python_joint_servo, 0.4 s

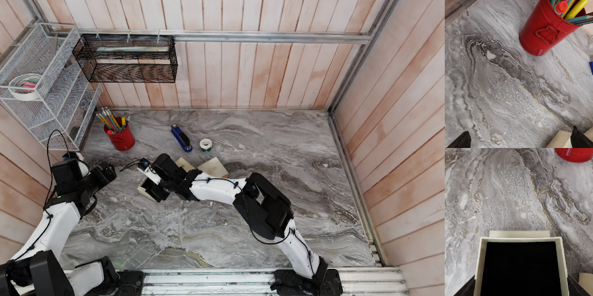R joints 57 129 93 -6 -4 -4, 317 202 72, 35 65 -68, 88 -47 0, 73. L joints 18 67 33 -8 10 -23, 326 377 124, 74 6 -67, 41 -82 39, 89. Camera -94 -28 887, 57 -2 -82, -1 -100 1
right.servo_j([0.999, 2.256, 1.623, -0.100, -0.063, -0.069])
right.gripper.move(0.073)
left.servo_j([0.307, 1.177, 0.578, -0.144, 0.175, -0.401])
left.gripper.move(0.089)

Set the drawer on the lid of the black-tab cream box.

right.servo_j([1.005, 2.300, 1.693, -0.099, -0.057, -0.055])
right.gripper.move(0.066)
left.servo_j([0.307, 1.176, 0.578, -0.144, 0.175, -0.401])
left.gripper.move(0.092)
